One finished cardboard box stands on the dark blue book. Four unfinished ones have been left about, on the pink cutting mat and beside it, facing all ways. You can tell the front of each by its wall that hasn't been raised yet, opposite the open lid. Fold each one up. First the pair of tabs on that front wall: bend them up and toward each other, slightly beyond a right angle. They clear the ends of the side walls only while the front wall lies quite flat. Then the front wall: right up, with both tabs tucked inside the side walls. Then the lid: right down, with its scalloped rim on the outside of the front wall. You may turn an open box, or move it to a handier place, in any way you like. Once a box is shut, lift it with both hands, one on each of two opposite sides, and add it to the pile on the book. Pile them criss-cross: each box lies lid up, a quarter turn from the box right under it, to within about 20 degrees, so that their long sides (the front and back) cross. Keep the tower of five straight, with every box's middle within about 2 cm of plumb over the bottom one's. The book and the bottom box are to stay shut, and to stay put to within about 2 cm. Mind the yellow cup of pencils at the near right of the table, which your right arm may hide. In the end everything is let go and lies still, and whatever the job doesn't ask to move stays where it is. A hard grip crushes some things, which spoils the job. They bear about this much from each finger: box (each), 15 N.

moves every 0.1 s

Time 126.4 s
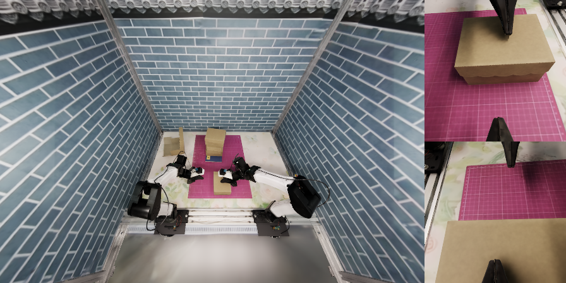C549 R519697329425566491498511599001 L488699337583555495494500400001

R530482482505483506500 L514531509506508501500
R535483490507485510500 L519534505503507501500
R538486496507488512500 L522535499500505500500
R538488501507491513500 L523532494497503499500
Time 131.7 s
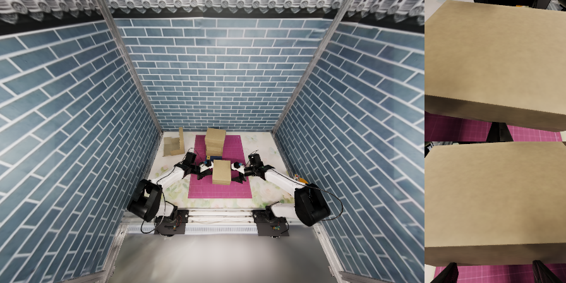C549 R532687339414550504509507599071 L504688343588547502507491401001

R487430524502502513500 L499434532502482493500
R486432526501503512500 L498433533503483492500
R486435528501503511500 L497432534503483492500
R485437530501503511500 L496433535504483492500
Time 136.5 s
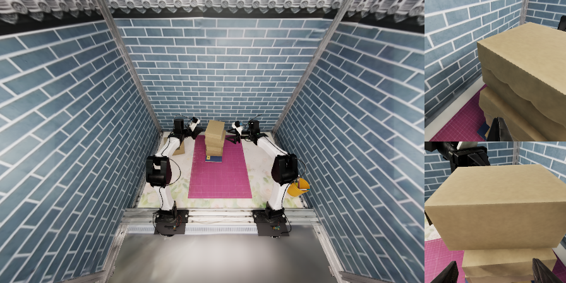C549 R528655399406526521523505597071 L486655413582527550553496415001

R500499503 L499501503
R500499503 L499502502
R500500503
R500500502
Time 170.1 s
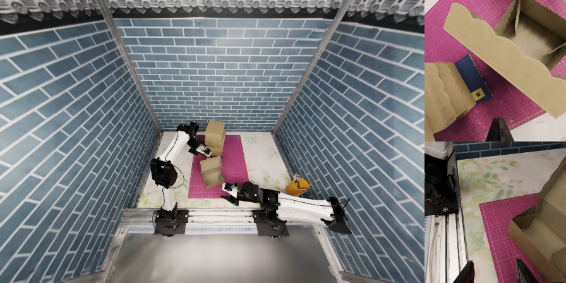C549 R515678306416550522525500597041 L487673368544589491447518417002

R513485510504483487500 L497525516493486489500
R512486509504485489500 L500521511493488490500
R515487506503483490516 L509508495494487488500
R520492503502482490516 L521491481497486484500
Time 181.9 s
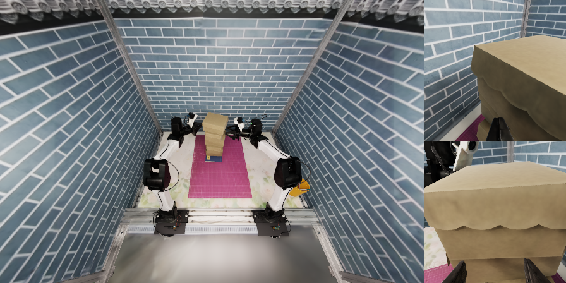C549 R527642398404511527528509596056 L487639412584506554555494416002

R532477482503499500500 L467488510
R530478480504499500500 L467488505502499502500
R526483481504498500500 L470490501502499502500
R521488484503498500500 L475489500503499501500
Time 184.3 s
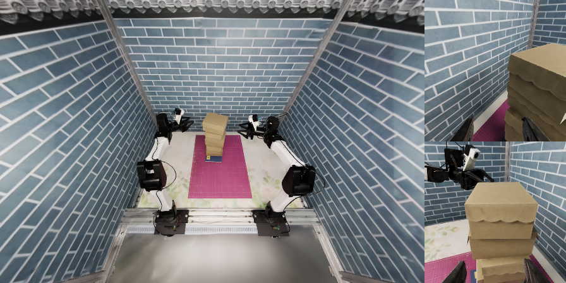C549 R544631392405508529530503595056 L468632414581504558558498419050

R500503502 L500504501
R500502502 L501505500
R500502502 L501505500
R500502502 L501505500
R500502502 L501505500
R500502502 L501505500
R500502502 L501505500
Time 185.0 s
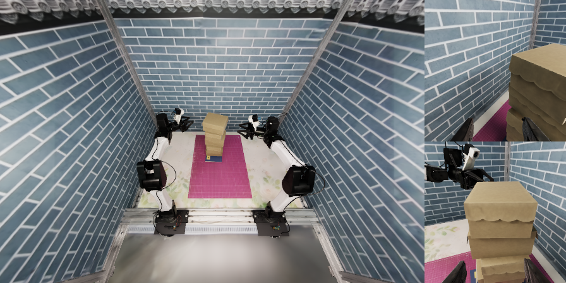C549 R544631392405509530530503595056 L468632414581504559559498419050

R500502501 L501504500
R500502501 L501503500
hold
hold
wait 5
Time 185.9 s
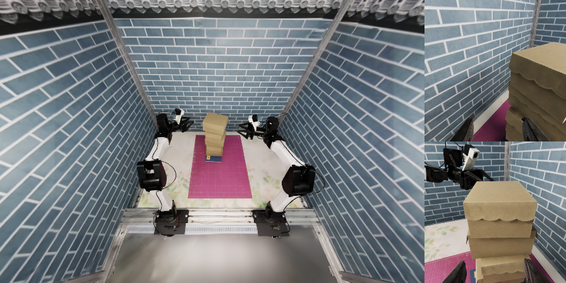C549 R544631392405509530530503595056 L468632414581504559559498419050

hold
hold
hold
hold
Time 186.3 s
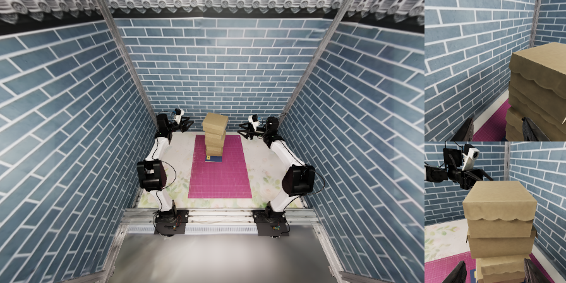C549 R544631392405509530530503595056 L468632414581504559559498419050

hold
hold
hold
hold
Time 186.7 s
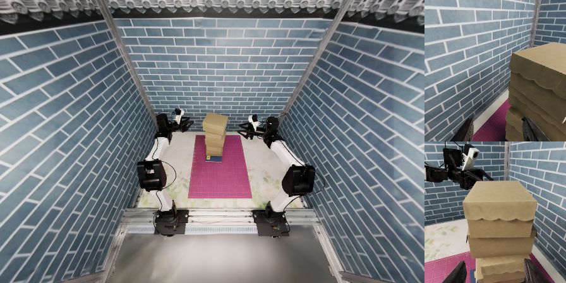C549 R544631392405509530530503595056 L468632414581504559559497419050

hold
hold
hold
hold
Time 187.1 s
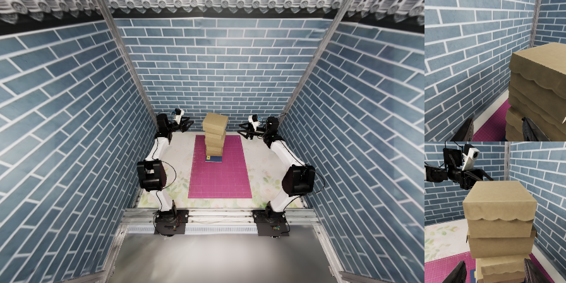C549 R544631392405509530530503595056 L468632414581504559559497419050

done
